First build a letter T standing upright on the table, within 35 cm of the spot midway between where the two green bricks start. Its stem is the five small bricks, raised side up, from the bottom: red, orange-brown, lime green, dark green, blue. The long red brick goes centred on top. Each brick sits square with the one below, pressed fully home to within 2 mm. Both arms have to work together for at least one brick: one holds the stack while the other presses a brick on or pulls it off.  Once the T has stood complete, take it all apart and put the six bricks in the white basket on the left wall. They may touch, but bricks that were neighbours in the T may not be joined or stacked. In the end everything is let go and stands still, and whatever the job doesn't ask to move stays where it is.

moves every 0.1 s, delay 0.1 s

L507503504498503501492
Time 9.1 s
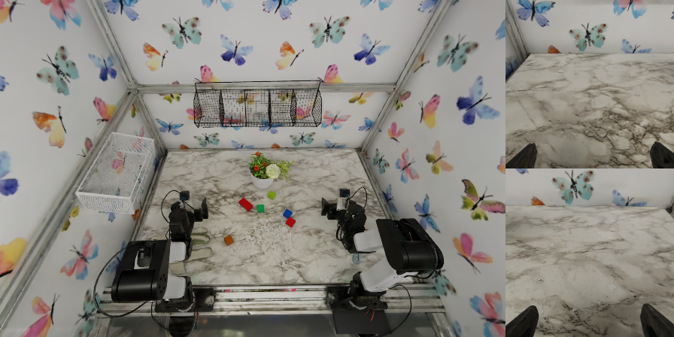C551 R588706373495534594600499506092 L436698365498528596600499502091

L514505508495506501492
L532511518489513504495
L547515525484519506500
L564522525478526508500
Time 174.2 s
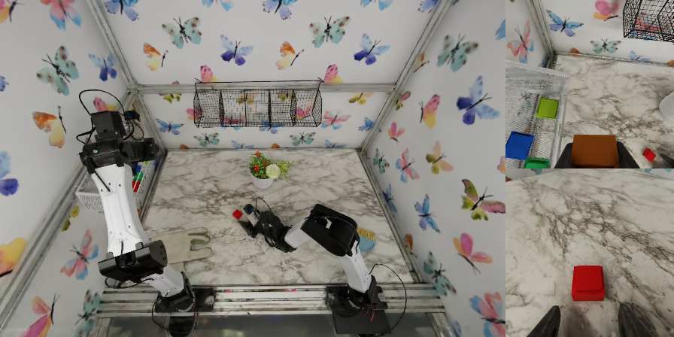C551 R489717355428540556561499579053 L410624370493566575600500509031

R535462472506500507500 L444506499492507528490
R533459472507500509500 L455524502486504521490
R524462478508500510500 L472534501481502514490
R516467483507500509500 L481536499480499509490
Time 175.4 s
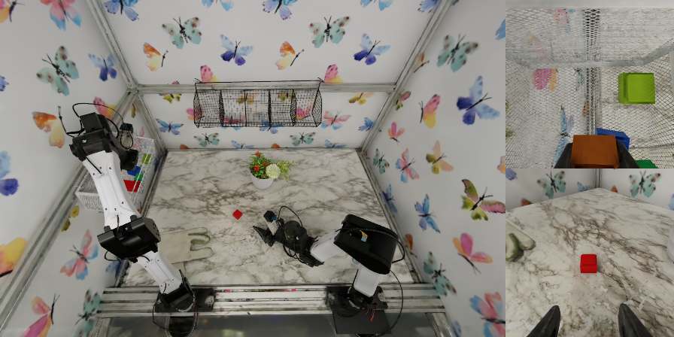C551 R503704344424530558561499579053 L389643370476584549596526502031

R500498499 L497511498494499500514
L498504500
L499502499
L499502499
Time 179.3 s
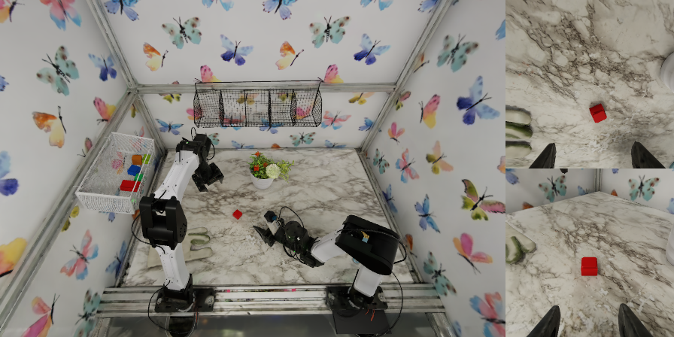C551 R503703344424528559561499579053 L461686372518598507581481555060

L555547474478474496500
L547545477481476497500
L533531487489481496500
L524518497496485494500
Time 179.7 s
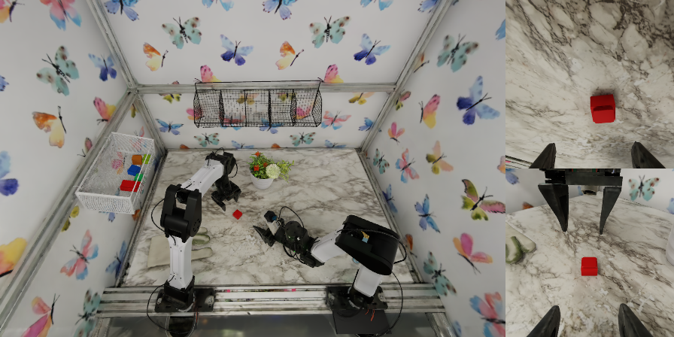C551 R503703344424528559561499579053 L476707362513598483570503572060

L518502504502490493500
L517493507504493492500
L516489507504495492500
L515488505503496492500
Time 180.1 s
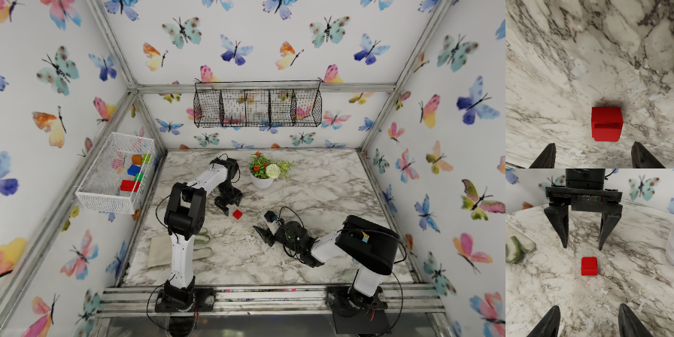C551 R503703344424528559561499579053 L477712362513597481564506577060

L515488503502496492500
L515488503502496492500
L513488503502497493500
L510489503502498495500
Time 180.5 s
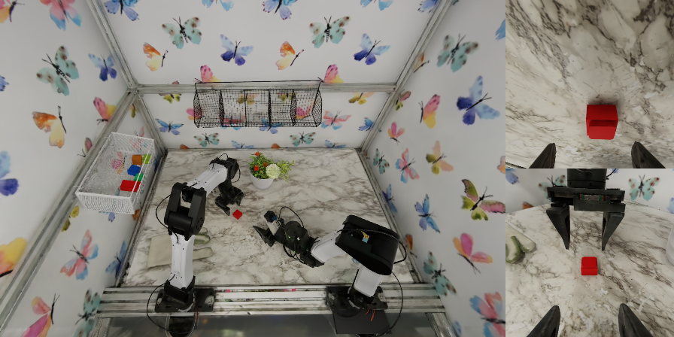C551 R503703344424528559561499579053 L478712362517597481562505578060

L506490503503499496500
L504490503503500498500
L502491503503500499500
L501494502
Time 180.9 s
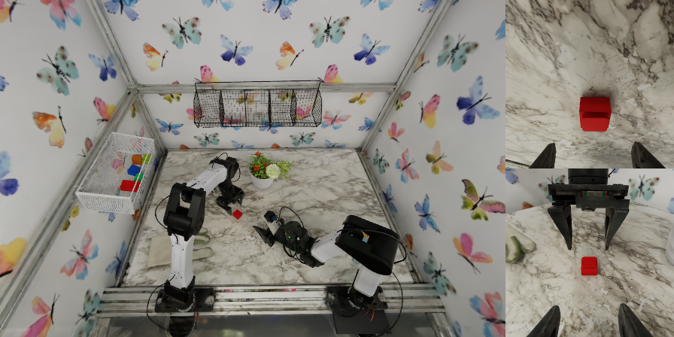C551 R503703344424528559561499579053 L480710363521596483561501579060

L500497501
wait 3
L501509498
L503517496
L504530495500501500500
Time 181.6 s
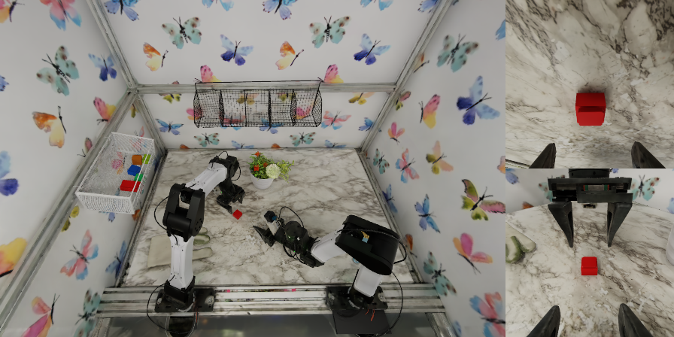C551 R503703344424528559561499579053 L481709363521596484561500579060

L503540494
L501538498
L501534501
L500527501
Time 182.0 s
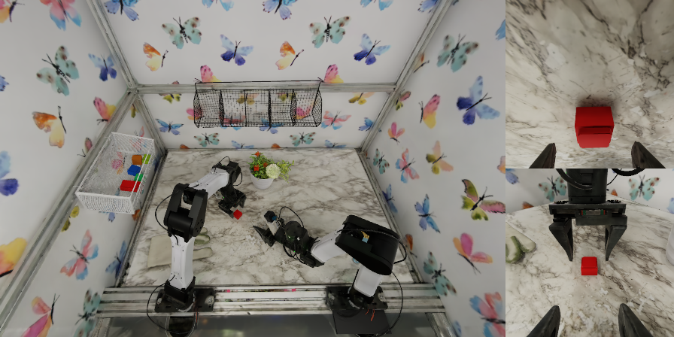C551 R503703344424528559561499579053 L482716362522597486562498579060

L499523498
L498520496496500502500
L498519495496500502500
L497518494495500502500
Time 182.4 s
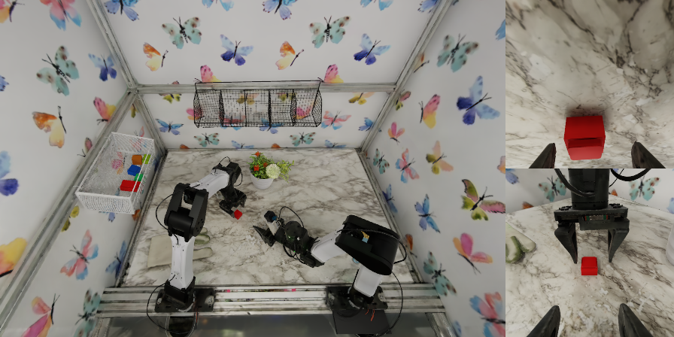C551 R503703344424528559561499579053 L482718363522597487562496579060

L497518494496500502500
L497515494496500502500
L498509496
L499503499
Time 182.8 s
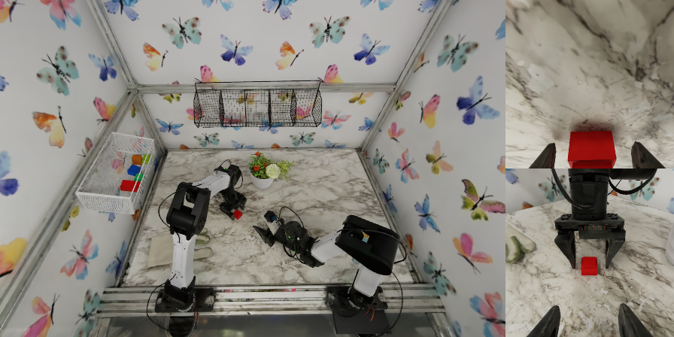C551 R503703344424528559561499579053 L482722362521596484562500579060

hold
hold
hold
L500500500500500500460
L500499500500500500460
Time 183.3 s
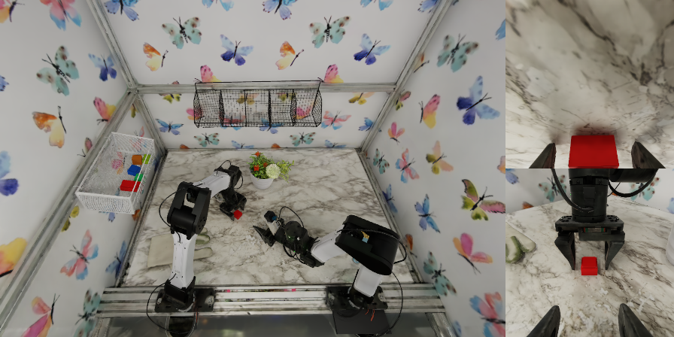C551 R503703344424528559561499579053 L482722362521596484562500579051

L500499500500500500460
L500499500500500500470
L500500500500500500470
L500500500500500500470
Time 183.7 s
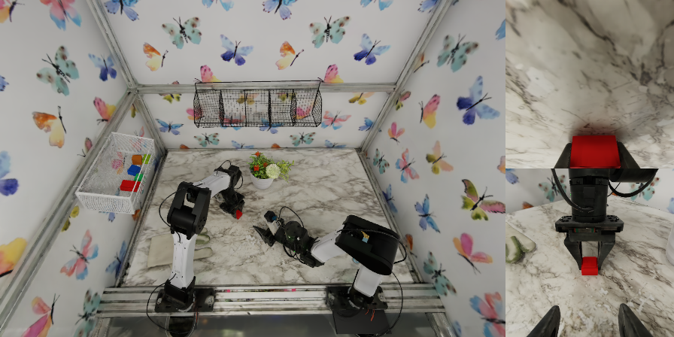C551 R503703344424528559561499579053 L482722362521596484562500579031

L500492500
L500484500
L499463501
L498443503502501499490
L488426511509505497490
L477415515515508496490
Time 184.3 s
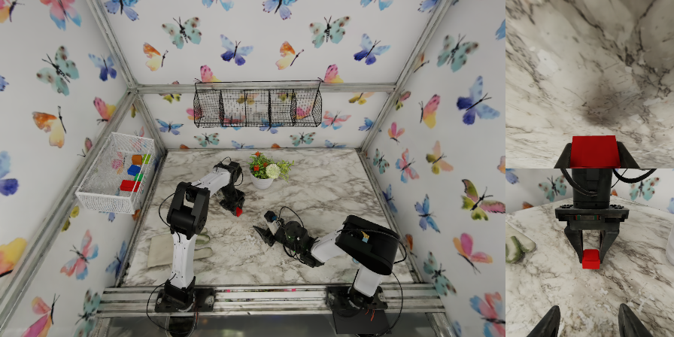C551 R503703344424528559561499579053 L482715363521596483562500578031

L460411521522513495490
L448413526528517496490
L441416523531521499490
L440417519534524503490
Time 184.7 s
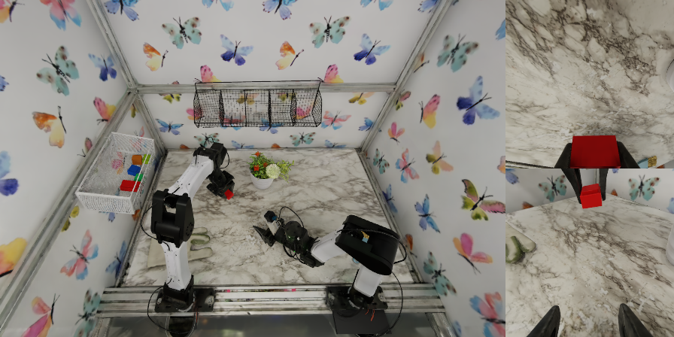C551 R503703344424528559561499579053 L471690371526597503567480571031

L441416512535525508490
L441414506536526511490
L441412497536525516490
L441412492536524520490
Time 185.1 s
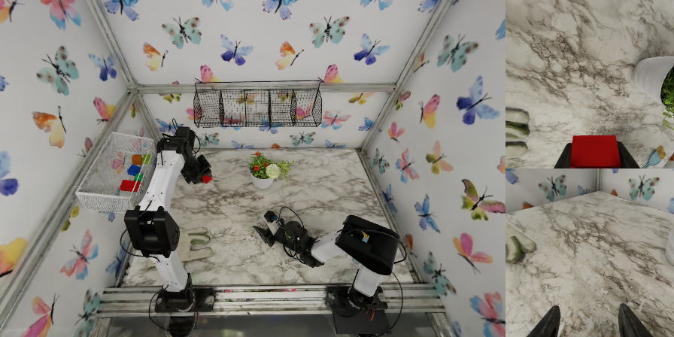C551 R503703344424528559561499579053 L451667374524593529580464548031

L444413482535523525490
L446413475534522529490
L447417469531520533490
L447420466529518536490
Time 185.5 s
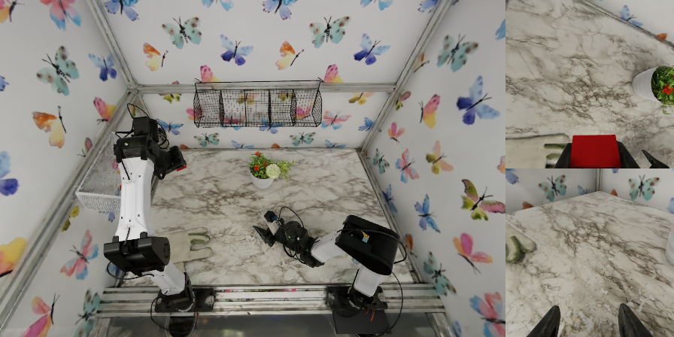C551 R503703344424528559561499579053 L432643369513583554593470523031

L441436472522516537490
L435450479515514537490
L431471490506511535490
L433488498499510532490
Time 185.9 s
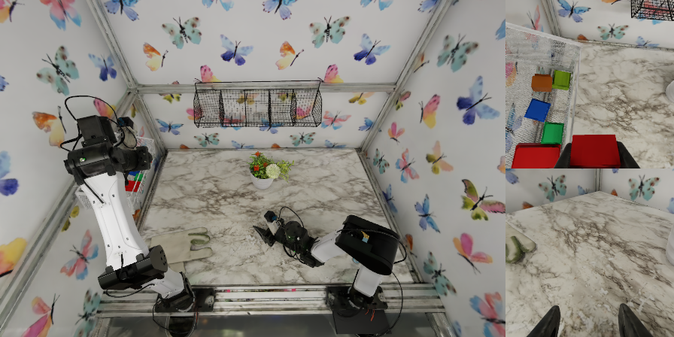C551 R503703344424528559561499579053 L411625359492572569599500511031

L448512503489508524490
L459526503483505519490
L472534501481502513490
L478535499480499510490
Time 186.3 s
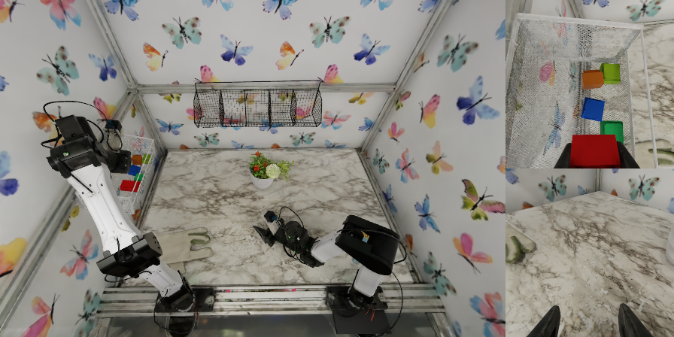C551 R503703344424528559561499579053 L395631359482578559598519505031

L483533498483498507490
L484532499485497506490
L486524499489497505490
L488515501493498505490
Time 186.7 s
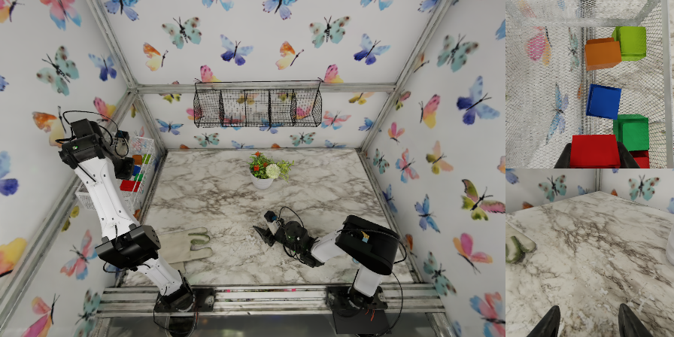C551 R503703344424528559561499579053 L391644358478588541597522503031

L492504502498499504490
L494499502500500504490
L495496502501501503516
L496496503502501503516
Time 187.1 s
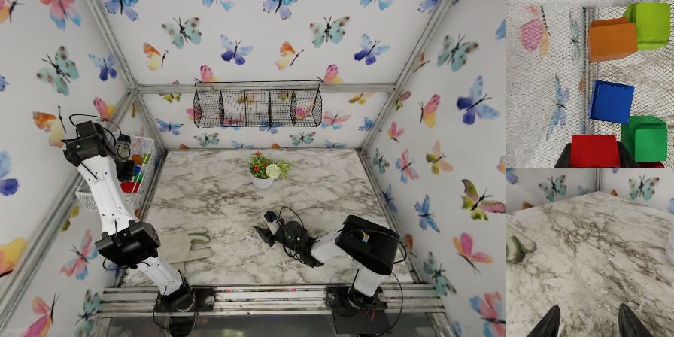C551 R503703344424528559561499579053 L389647358476590536597524503032

L496496503502501503514
L496495504502501503500
L497495504502501503500
L497495504502501503500
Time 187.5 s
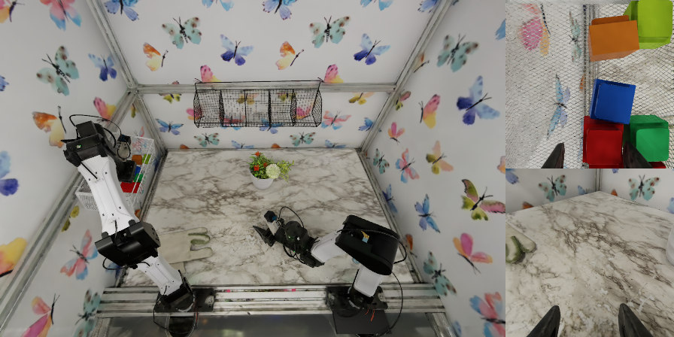C551 R503703344424528559561499579053 L389647358476590535597525503046

L498496503503501502500
L498496503
L500497501
L501498499
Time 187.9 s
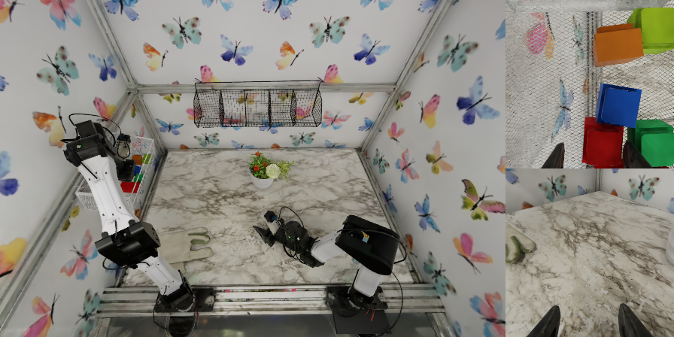C551 R503703344424528559561499579053 L388647359474589537596527502046

L501498499
L501499498
L501499498
L502499498
L502498498
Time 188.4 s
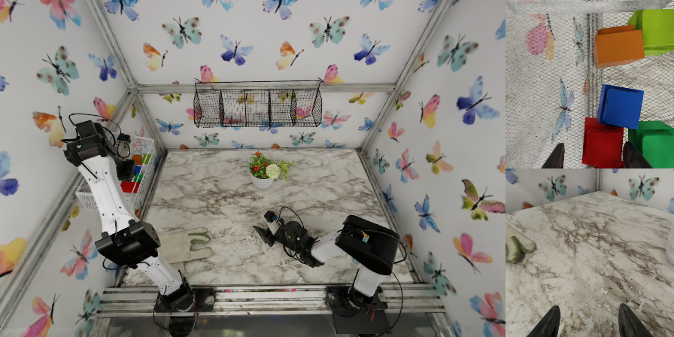C551 R503703344424528559561499579053 L388647359474589537596527502046

L502498499
L501498499
hold
hold
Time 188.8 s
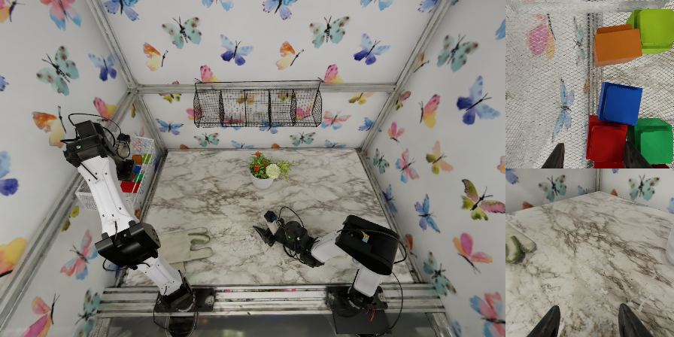C551 R503703344424528559561499579053 L388646359474589538596527502046

hold
L503493500502500500500
L505486500505501500500
L510466500513504500500
L514447500521506500500
L526434500529508498500
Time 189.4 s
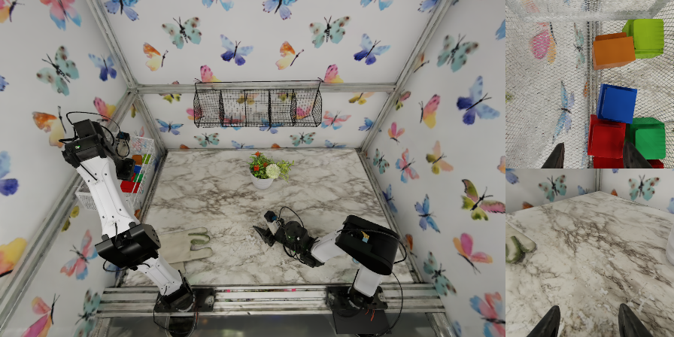C551 R503703344424528559561499579053 L389642359475587543596527502046

L534432499532508495500
L555451501526506486500
L570471506520504478500
L579487511511502474500
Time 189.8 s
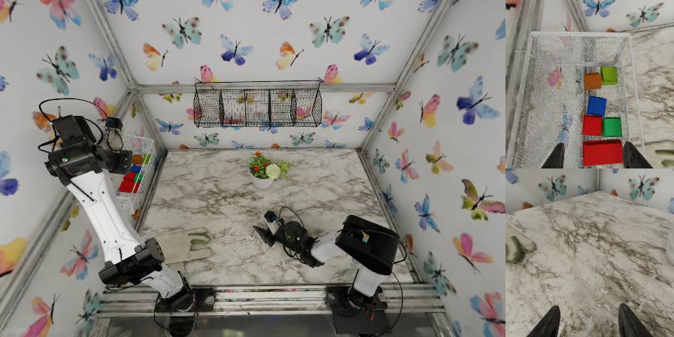C551 R503703344424528559561499579053 L401623356481571568597523503046

L579493512505500473500
L556491510502496480500
L535489505500494486500
L512493502499492493500
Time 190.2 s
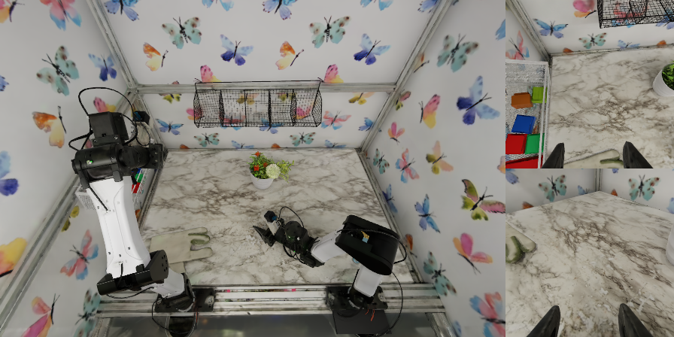C551 R503703344424528559561499579053 L427618359502567574600501496046

L499501503497493496500
L495509504495494498500
L495508505496496499500
L496505505498497499500
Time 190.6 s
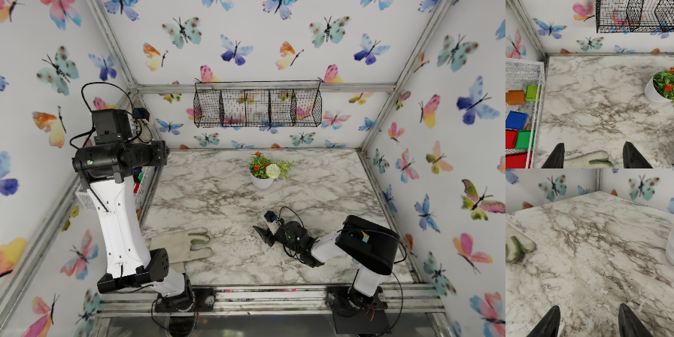C551 R503703344424528559561499579053 L429617358501567574600497501046

L497504505498497499500
L497503504
L498503503
L499502501
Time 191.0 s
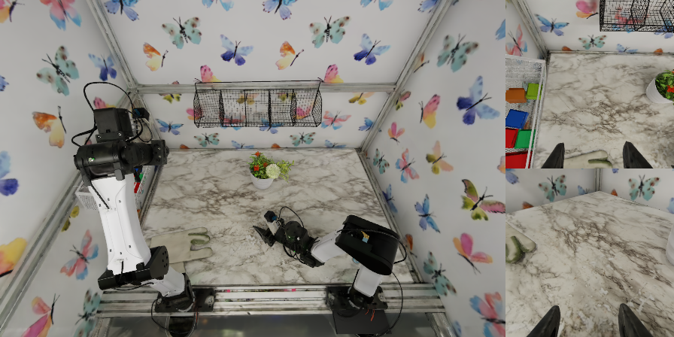C551 R503703344424528559561499579053 L428618360500568573600496503046

hold
hold
hold
hold
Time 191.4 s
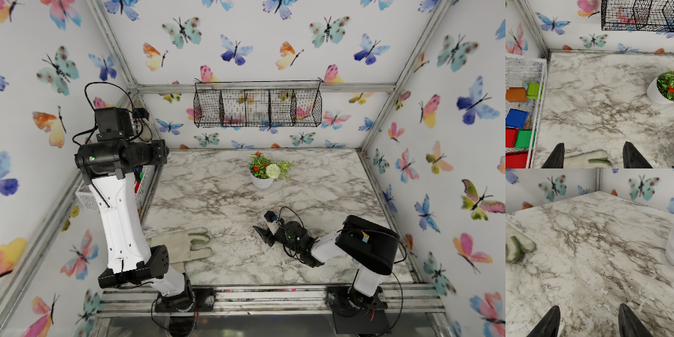C551 R503703344424528559561499579053 L428618360500569573600496504046

hold
hold
hold
hold
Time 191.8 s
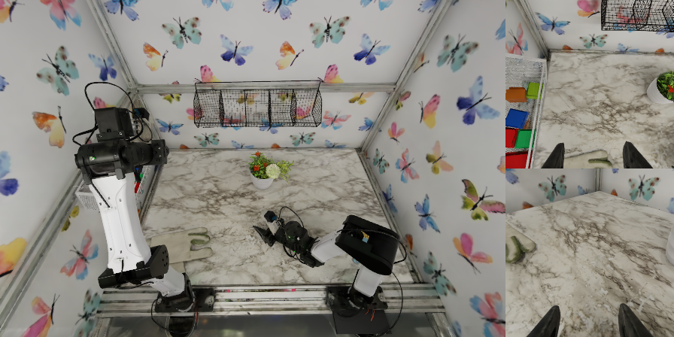C551 R503703344424528559561499579053 L428618360500569573600496504046

hold
hold
hold
hold
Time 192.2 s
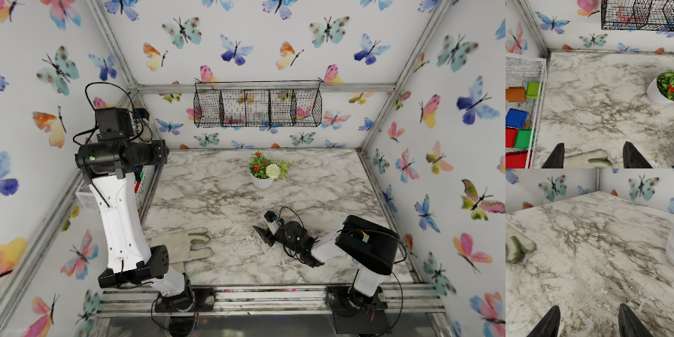C551 R503703344424528559561499579053 L428618360500569572600496504046

hold
hold
hold
hold
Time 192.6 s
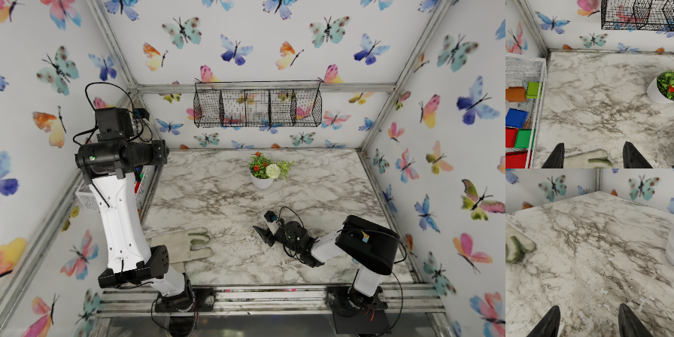C551 R503703344424528559561499579053 L428618360500569572600496504046

done
